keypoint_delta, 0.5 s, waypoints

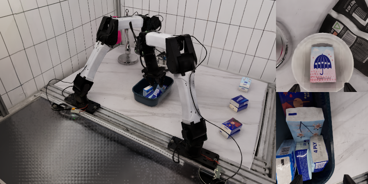R 98 601 882, 26 96 -8, 72 -25 -65, 51. L 71 596 1257, 11 91 41, 96 1 -28, 57. Camera 718, 0 59 81, 100 -1 0

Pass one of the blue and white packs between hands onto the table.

R517537494494497510490507516 L500500500504500498495499501
